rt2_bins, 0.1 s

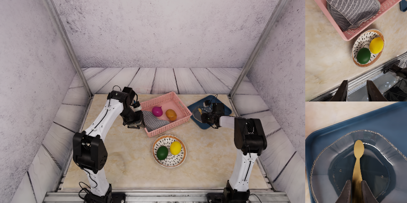R 514 -297 31, 66 14 -74, 16 -99 -4, 15. L 317 132 207, -4 -47 -88, -6 -88 47, 28. Camera -130 72 907, 67 0 -74, 0 -100 0

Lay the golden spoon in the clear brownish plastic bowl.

0 128 128 128 128 128 128 222 128 128 128 128 128 128 181
